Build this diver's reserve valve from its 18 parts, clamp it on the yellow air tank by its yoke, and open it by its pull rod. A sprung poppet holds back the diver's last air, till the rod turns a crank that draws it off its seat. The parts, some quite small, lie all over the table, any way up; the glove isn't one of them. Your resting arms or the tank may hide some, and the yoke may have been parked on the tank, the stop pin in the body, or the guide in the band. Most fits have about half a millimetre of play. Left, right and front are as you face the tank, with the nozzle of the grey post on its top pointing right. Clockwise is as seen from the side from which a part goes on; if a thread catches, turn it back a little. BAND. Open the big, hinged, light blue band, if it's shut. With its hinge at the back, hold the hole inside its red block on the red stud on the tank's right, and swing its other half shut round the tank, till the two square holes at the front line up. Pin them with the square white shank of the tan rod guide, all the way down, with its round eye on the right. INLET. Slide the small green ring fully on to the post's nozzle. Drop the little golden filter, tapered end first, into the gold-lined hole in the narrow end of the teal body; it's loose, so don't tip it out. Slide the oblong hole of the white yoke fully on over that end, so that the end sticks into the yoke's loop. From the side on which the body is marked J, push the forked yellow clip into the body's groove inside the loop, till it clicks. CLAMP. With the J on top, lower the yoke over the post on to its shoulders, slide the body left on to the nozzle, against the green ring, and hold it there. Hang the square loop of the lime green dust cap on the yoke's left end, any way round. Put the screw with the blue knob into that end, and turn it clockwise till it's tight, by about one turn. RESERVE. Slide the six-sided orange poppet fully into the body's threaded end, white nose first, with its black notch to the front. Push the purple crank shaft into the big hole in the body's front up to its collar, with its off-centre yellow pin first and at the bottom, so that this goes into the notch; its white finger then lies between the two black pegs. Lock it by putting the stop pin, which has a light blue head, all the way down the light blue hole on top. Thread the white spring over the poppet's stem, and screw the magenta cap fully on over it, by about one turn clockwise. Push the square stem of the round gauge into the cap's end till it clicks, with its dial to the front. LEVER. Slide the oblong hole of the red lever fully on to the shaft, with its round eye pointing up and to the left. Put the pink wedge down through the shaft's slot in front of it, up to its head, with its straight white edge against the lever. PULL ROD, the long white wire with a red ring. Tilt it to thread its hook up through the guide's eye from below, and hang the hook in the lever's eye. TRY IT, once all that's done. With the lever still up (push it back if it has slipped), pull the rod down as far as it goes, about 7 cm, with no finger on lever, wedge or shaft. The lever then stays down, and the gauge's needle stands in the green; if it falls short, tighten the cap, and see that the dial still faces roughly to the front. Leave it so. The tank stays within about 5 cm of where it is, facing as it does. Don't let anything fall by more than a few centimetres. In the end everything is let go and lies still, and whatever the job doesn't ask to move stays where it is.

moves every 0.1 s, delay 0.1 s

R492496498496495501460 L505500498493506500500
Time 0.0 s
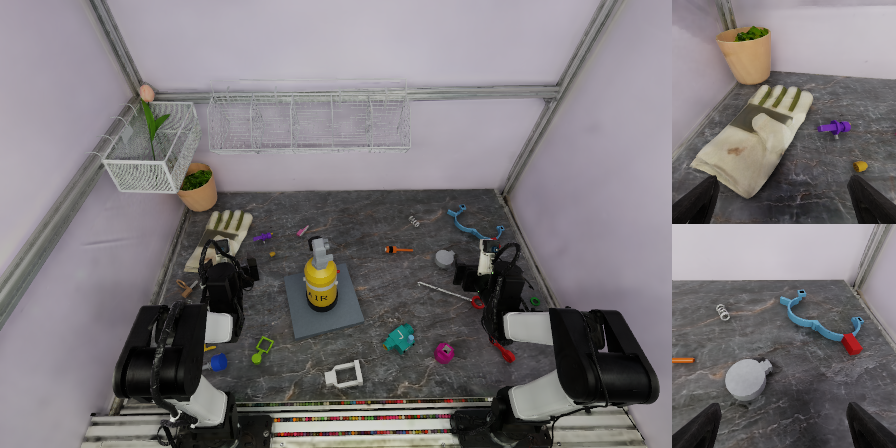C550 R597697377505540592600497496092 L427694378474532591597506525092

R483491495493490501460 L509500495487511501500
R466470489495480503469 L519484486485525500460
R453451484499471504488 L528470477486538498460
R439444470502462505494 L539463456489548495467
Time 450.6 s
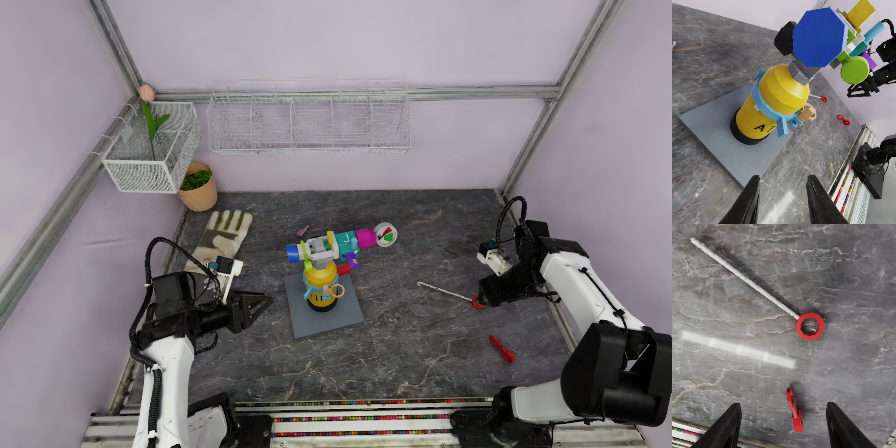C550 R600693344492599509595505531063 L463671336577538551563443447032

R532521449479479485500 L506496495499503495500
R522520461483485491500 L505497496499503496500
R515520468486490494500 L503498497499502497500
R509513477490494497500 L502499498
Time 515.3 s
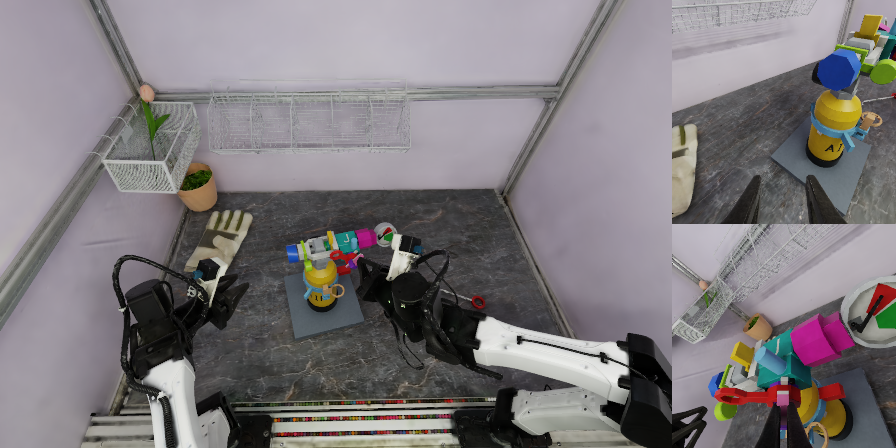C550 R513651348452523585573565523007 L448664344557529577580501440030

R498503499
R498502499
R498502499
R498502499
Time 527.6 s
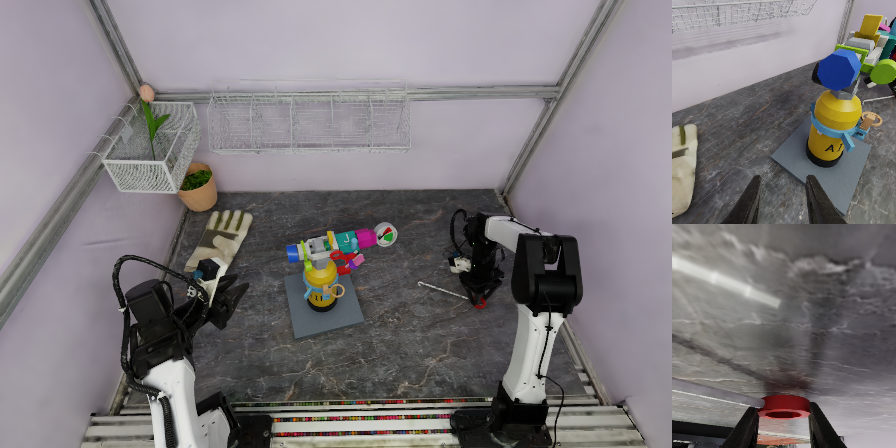C550 R602717356511592462591507542037 L448664344557529577580501440030

R500475500
R500480500
R500483502503500500490
R500483503504500500490
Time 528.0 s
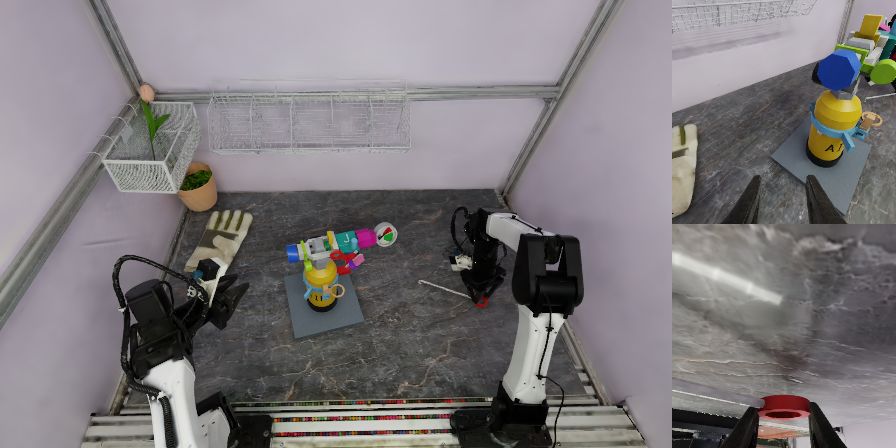C550 R602714356511591460591508542037 L448664344557529577580501440030

R500485503504500500490
R500490502
R500497501
hold
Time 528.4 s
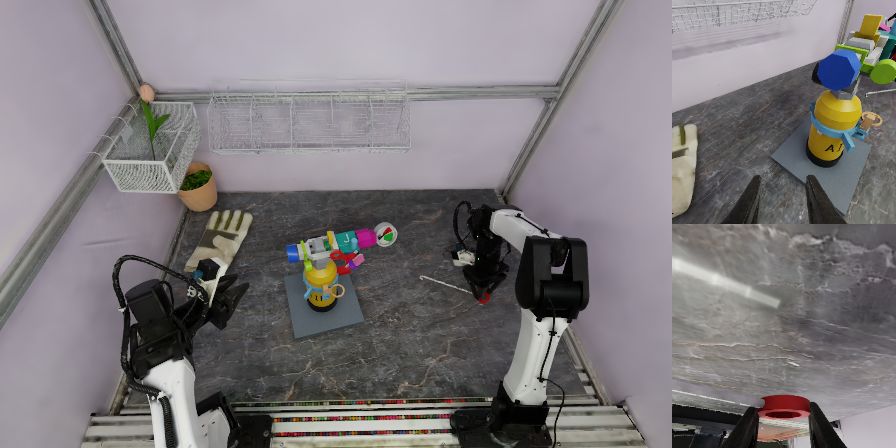C550 R602709357511593464591506542037 L448664344557529577580501440030

R500503500
R500503500
R500503500
R500502500
R500502500
R500502500
R500502500
R500502500
R500502500
R500502500
R500502500
R500502500
R500502500
R500502500
R500502500
R500502500
R500507513509499495490 L508503501500500502500
R500511525518499489490 L517505502499500503500
R498508540530499484490 L535507500500503503500
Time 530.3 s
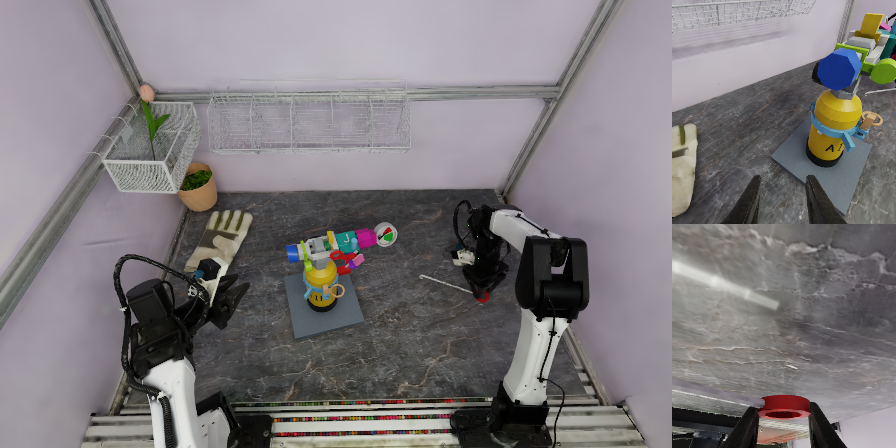C550 R602711358512593466590504542037 L450665344557530576580502440030

R494499553540499481490 L545507498501504502500
R490484561549501481490 L551515490501506501500
R489476565554503482490 L550523486500505499500
R485472561556506486490 L541531482498504499500
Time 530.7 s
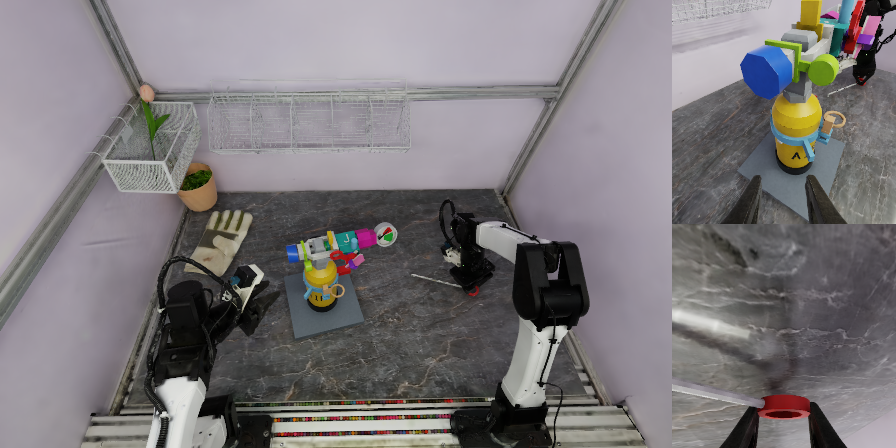C550 R598715367528596495587477544037 L468668340567532567570504428030

R482469558557508489490 L533533482497504499500
R475464553559510494490 L520525488498501500500
R469458550562511499490 L513518492499500500500
R464457540563511506490 L505507498
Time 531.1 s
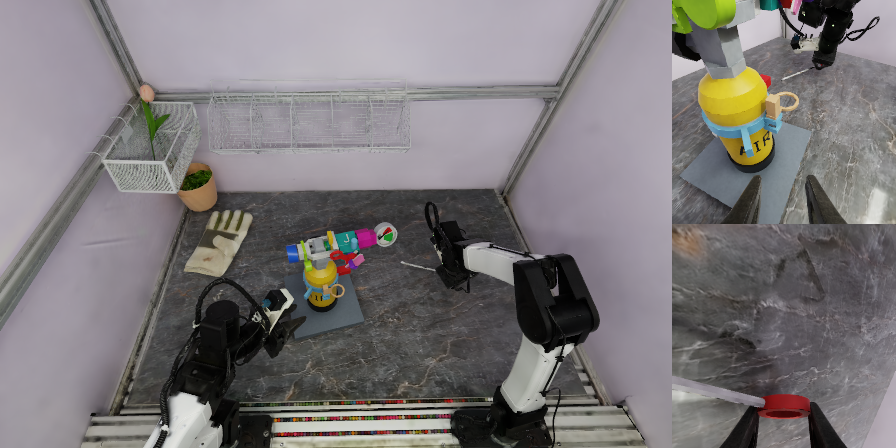C550 R590714376539586535583451528037 L481680331573536558562500421030

R462455531563511511490 L501501502502498499500
R462460519559510517490 L498498504503497499500
R461463511556508522490 L499498504503498499500
R459466502549503527490 L499499503
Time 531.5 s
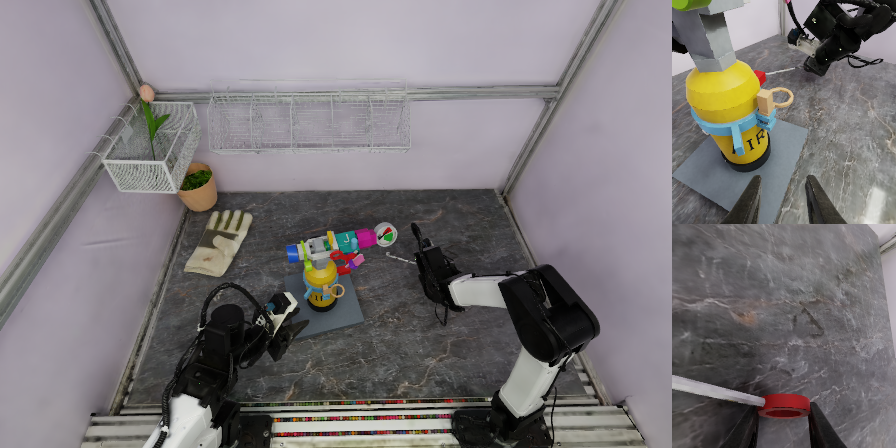C550 R578713377536565567585448504037 L482681331573536558562500421030

R457469495544499530490 L499499502
R455472488536493530490 L499499502
R453477481530488529490
R452476479523485527490
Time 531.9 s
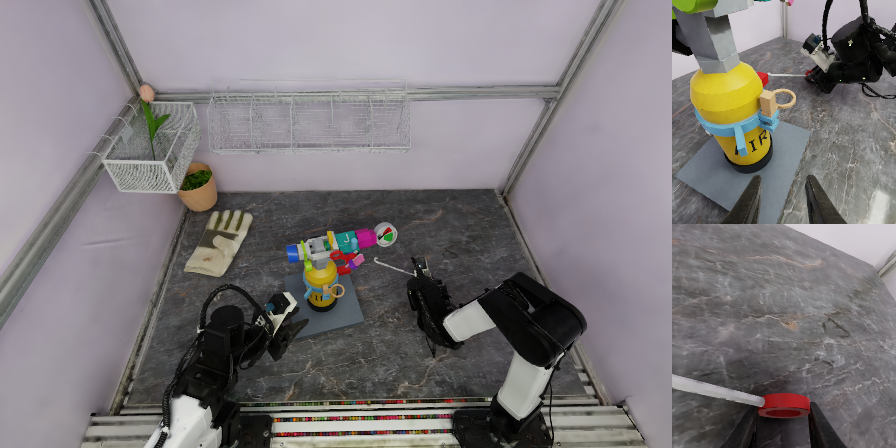C550 R566714370519549585594465498037 L482681331573535559563501422030

R449476480518482525490
R451475484514482522490
R455479484511483519490
R460482490510487515490
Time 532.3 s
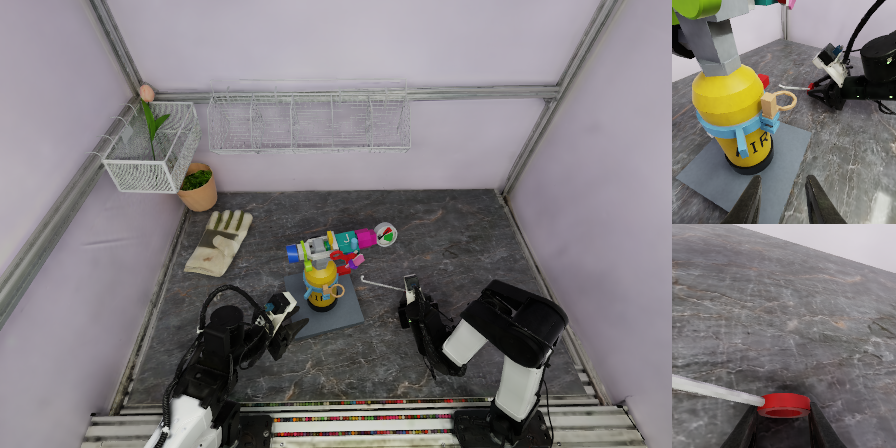C550 R553714361496542591597479515037 L482681331573534559563502422030

R463483494509491513490
R468487496507494511490
R470489497506496510490
R479490499506498509490
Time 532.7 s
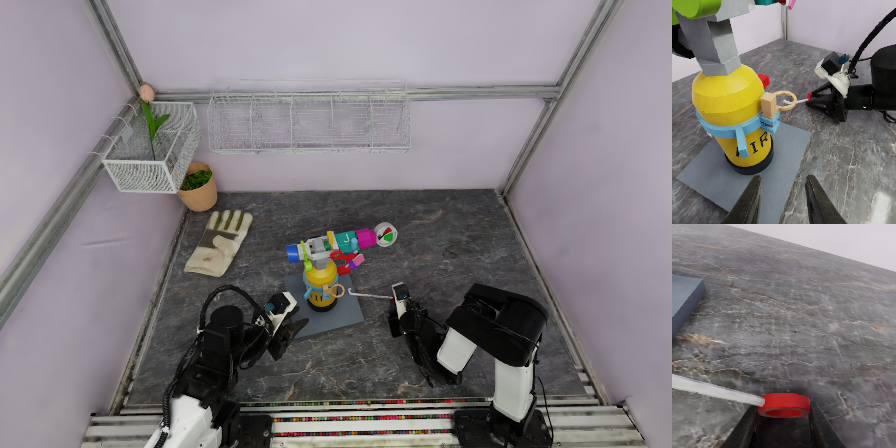C550 R543715357483540590595483526037 L482681331573534559563502422030

R488489501505500508490
R495489502504501507490
R496489502503501506490
R496489502503501506490
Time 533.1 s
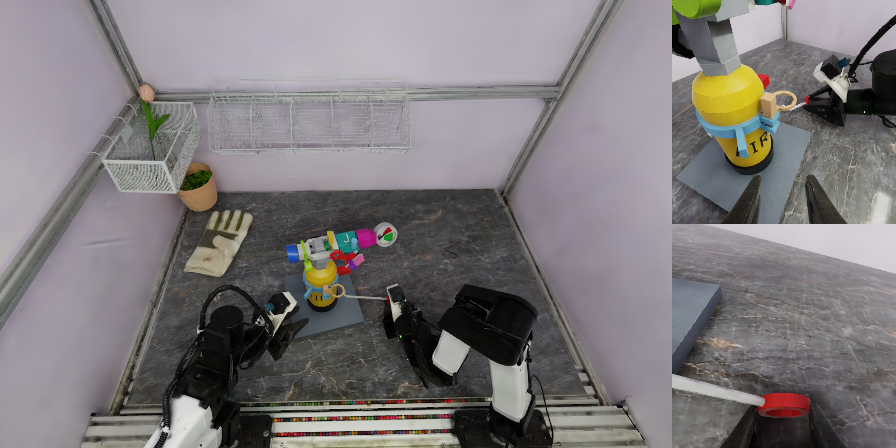C550 R540715357481538590595484527037 L482681331573534559563502422030

R496490502503501506490
R496490502503501506490
R497490502503501505490
R498491503503501504490
